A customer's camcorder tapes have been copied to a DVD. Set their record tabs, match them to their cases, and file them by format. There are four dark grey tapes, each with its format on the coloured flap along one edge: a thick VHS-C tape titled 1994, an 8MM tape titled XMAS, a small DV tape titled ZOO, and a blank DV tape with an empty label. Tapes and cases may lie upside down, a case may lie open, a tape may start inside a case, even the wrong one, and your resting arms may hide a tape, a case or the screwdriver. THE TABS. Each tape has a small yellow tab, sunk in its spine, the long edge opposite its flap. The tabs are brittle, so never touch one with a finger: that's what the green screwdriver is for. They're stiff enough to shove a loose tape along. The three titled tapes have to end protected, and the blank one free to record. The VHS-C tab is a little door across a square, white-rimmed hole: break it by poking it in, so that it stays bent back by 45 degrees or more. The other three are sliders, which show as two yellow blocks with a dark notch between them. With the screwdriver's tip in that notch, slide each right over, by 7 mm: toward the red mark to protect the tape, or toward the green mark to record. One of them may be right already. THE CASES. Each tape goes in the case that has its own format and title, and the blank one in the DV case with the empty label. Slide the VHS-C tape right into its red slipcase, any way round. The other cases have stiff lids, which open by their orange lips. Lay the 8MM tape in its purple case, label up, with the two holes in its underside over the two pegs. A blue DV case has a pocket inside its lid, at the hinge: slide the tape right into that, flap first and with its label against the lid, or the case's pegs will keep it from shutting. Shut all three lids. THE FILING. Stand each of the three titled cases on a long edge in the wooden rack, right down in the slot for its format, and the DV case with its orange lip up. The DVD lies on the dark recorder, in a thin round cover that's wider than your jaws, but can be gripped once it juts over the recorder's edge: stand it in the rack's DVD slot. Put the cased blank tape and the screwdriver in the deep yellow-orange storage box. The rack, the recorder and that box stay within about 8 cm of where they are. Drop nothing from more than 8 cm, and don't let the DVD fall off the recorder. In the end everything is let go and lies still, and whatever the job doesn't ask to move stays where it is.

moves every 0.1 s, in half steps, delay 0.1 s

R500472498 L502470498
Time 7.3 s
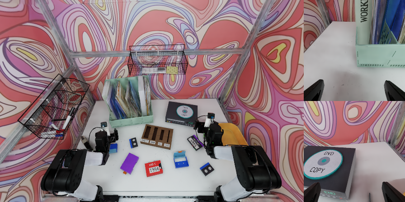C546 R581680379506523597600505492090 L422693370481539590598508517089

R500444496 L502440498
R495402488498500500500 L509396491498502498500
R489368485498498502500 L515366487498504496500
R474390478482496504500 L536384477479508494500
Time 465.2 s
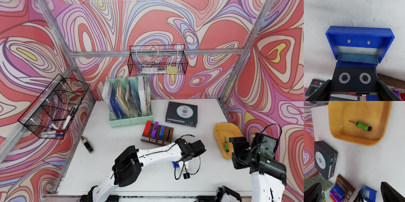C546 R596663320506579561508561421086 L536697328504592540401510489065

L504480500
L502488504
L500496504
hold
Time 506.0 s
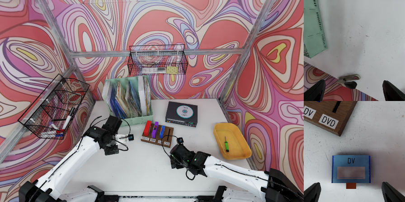C546 R536698323492587548599500516089 L442673337487592538513539409085

R504500502
R504500502
R504500502
R504500502
hold
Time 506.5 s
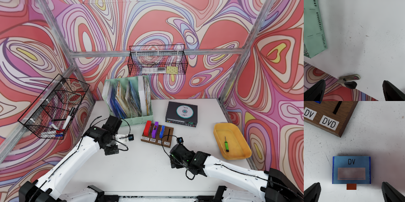C546 R536698323492587549599500516089 L442673337487592538513539409085

hold
hold
hold
R499524508
R493548517
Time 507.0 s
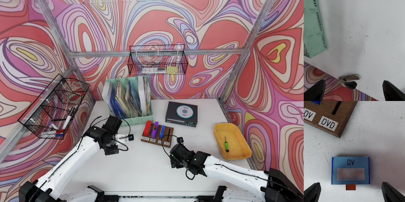C546 R536698324493587549599500515089 L442673337487592538513539409085

R494558519
R495558512
R495544510
R493538509501498506500
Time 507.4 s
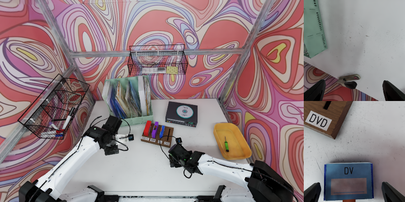C546 R536706327495587549599498514089 L442673337487592538513539409085

R494528503
R496520496
R495514492
R499514490
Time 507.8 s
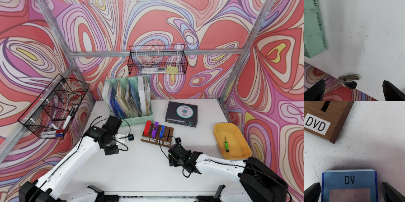C546 R535708329494586550599499513089 L442673337487592538513539409085

R501516486
R503516486494496501500
R503514488
R501508492
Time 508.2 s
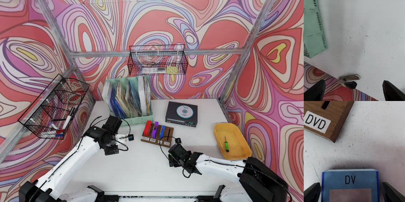C546 R535709328493587550599500514089 L442673337487592538513539409085

R500504496
hold
hold
hold
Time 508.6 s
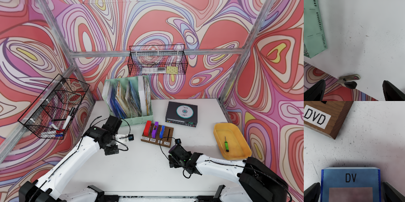C546 R535710328492587549599500515089 L442673337487592538513539409085

hold
R500500500500502500460
R502500500500502500460
R500500500500502500460
R500500500500500500460
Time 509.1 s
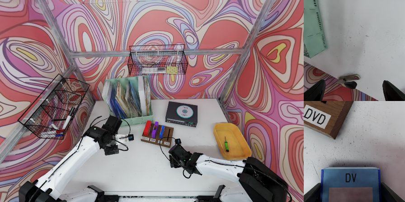C546 R535710328492587549599500515079 L442673337487592538513539409085

R500500500500500500460
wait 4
R500482500
R500464500
R515446511500508500490
R526430526502516502490
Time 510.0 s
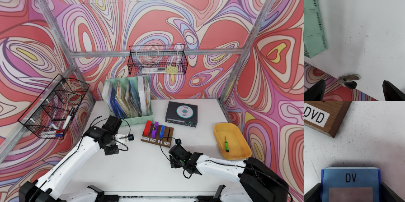C546 R536709327493588548599499515079 L442673337487592538513539409085

R555420549504532502490
R577422559502544502490
R608424559502556500490
R623422554502560500490
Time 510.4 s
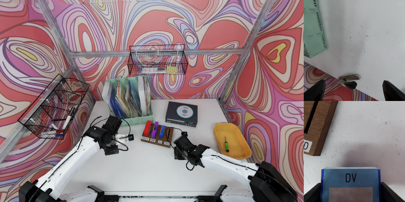C546 R545700335501588548600500497079 L442673337487592538513539409085

R634418539504562498490
R639414530504564498490
R643420524504566498490
R646426521504570496490
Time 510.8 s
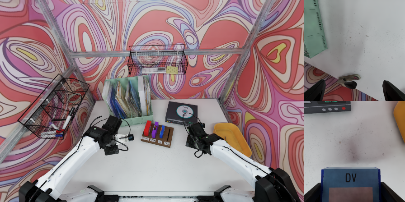C546 R566690343517588545593501463079 L442673337487592538513539409085

R645444533504572496490
R645464546502574496490
R645484550500574496490
R647492547502572496490
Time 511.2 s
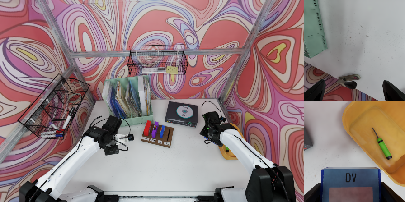C546 R590684349533588534571500430079 L442673337487592538513539409085

R648496537505570494490
R649500531507568493490
R620508520507554491490
R590512514507540491490
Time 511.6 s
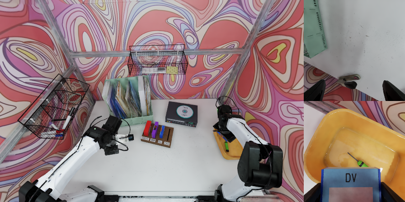C546 R617689354544588516537498407079 L442673337487592538513539409085

R549516510507524491490
R527518514509514493490
R517526515509508493490
R513538507505504494490
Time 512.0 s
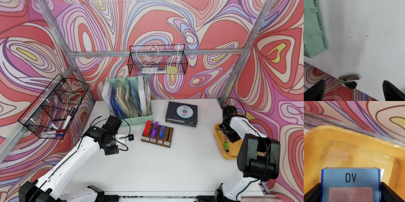C546 R622693355546588513529499404079 L442673337487592538513539409085

R508544505503504494490
R508542505503504494490
R511532509505504494490
R511524509505502494490
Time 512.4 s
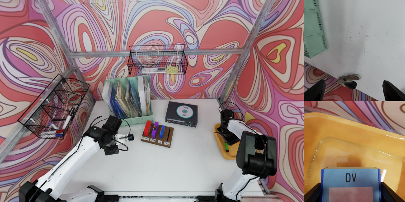C546 R622701355546588513529499404079 L442673337487592538513539409085

R511510509505502494490
R511500507503502494490
R508496505503502494490
R508496503501502494490
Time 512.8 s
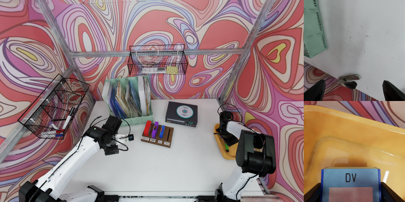C546 R622704356546587514529500404079 L442673337487592538513539409085

R508496501499502494490
R508496499
R506496499
R504496500
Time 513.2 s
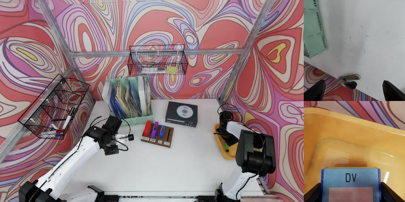C546 R623704356547587514528500404079 L442673337487592538513539409085

R504496500
R502496502
hold
hold
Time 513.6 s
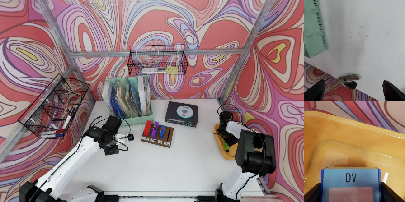C546 R623704355549586514528499404079 L442673337487592538513539409085

hold
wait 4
R500498502502500500514
R500498500500500500512
R500500500500500500511
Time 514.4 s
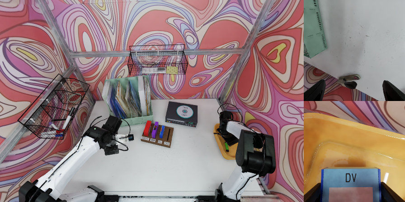C546 R623704356549586514528500404084 L442673337487592538513539409085

hold
hold
hold
hold
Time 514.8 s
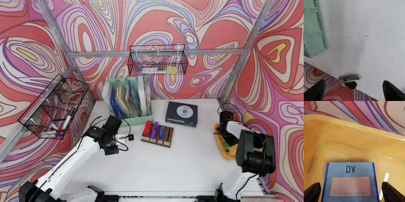C546 R623703356549586514527500404089 L442673337487592538513539409085

hold
R492484497
R484468497
R480440496
R476416498
R480390500
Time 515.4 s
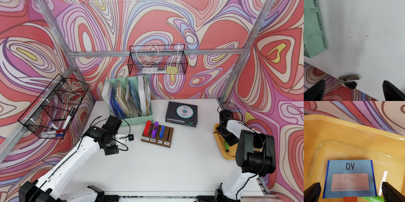C546 R622699356549586513527499404089 L442673337487592538513539409085

R486380499
R486366497500498502500
R482356496498496504500
R457392534507492509500
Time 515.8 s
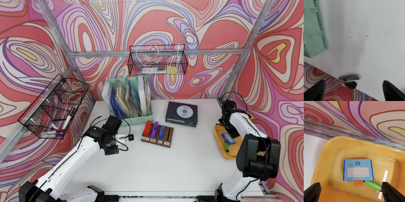C546 R622681360550585516527503404089 L442673337487592538513539409085

R434434572514488517500
R410494600516484525500
R402536619517484529500
R396548623519484532500
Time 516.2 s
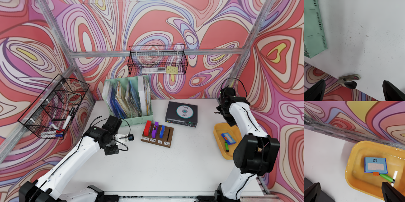C546 R614668373545585528532514406089 L442673337487592538513539409085

R393534632527484532500
R385520636533484533500
R379516635535484533500
R371520630531482535500
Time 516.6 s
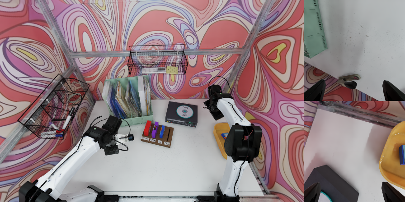C546 R599675392531587539536527411089 L442673337487592538513539409085

R364526624529480536500
R357526615527480536500
R353526607527480538500
R348524598525478538500
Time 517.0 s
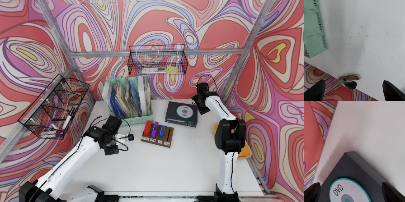C546 R580680410515585551538543418089 L442673337487592538513539409085

R347522592525478538500
R364518574523480534500
R383514560519482530500
R421504539514486523500
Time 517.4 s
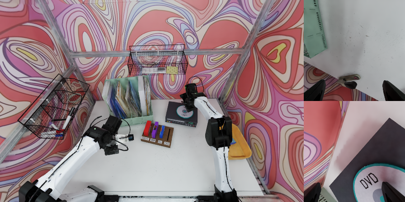C546 R559686422498580559537556426089 L442673337487592538513539409085

R454492528511490515500
R475490516509494509500
R481494512507494507500
R481496512505494506500
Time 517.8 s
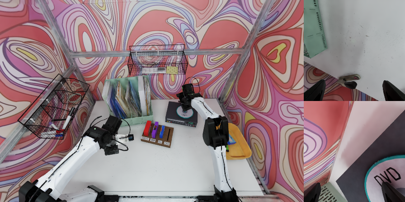C546 R553686425492578562536561429089 L442673337487592538513539409085

R481498510505494506500
R485498507502494504500
R488502503
R492502503
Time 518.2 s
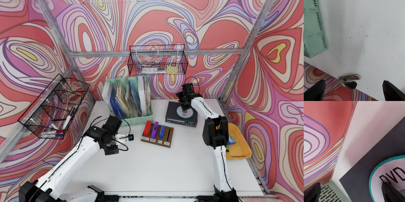C546 R552685426489577563535563430089 L442673337487592538513539409085

R494502501
hold
hold
hold
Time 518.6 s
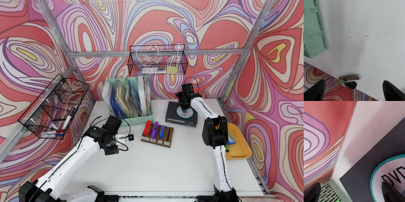C546 R551686426488577563536563431089 L442673337487592538513539409085

hold
hold
R502498500502500500460
R502498500500502500460
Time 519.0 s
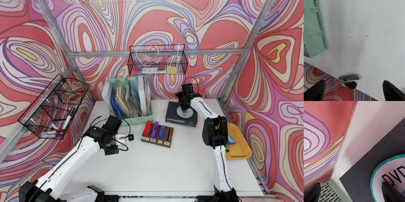C546 R551686426488577563536563431070 L442673337487592538513539409085

R502500500500502500460
R504500498500502500460
R504500498500502500460
R502500498500502500480
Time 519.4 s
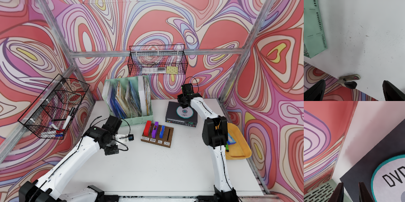C546 R551686426488576563536563431011 L442673337487592538513539409085

hold
hold
hold
hold
R502496500
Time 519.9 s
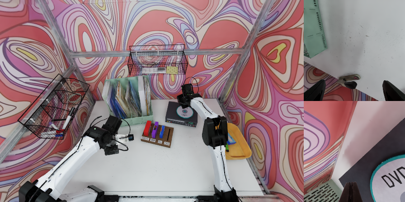C546 R551686426488577563536563431000 L442673337487592538513539409085

R502494500
R502494500
R502494500
R500492500
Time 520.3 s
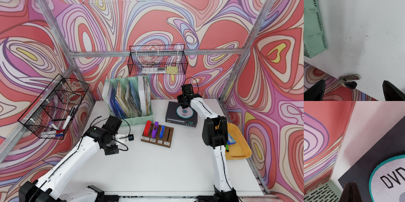C546 R551687426489577563536562430000 L442673337487592538513539409085

R500502502
R500514504
R500526504
R498530504
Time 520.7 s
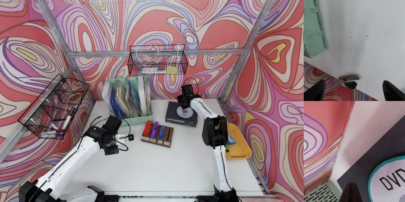C546 R551689426489577563536562430000 L442673337487592538513539409085

R498532504
R499532506
R498524504
R498516504
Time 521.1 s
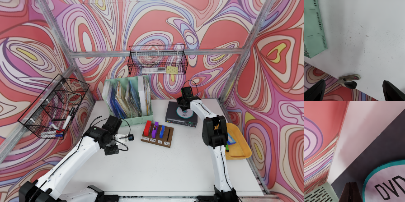C546 R551693426489577563535563431000 L442673337487592538513539409085

R498512504
R498512502
R506512495
R511514491
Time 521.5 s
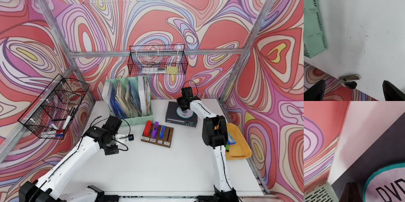C546 R551693427489576564535564431000 L442673337487592538513539409085

R513512485
R515498485
R516500475
R517500468
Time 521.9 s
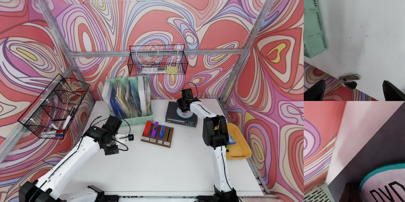C546 R551695425488575565535564432000 L442673337487592538513539409085

R517500466
R517502464
R519502464
R521504464
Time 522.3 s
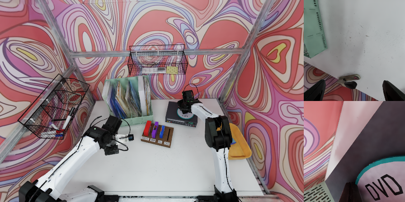C546 R552694421488575565535565432000 L442673337487592538513539409085

R523504464494498499500
R525506464494500499500
R527508462494498499500
R527508462494498499500
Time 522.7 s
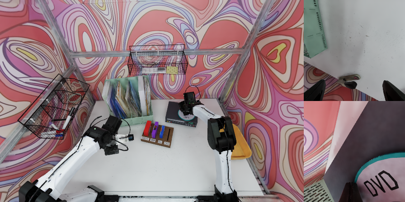C546 R554694417488574566535565433000 L442673337487592538513539409085

R525510462492498499500
R525510462492498499500
R523510462492498499500
R521508462492498499500
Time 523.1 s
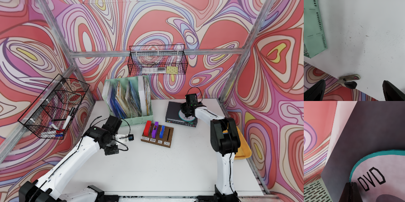C546 R556693413489574566535565433000 L442673337487592538513539409085

R518508472492498499500
R514508481494498499500
R511508485494496499500
R511508485494496499500
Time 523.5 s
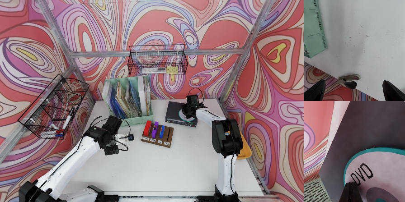C546 R557693411489574566534565432000 L442673337487592538513539409085

R511508485492498499500
R511508485492498499500
R511508487492498499500
R509508487494498499500
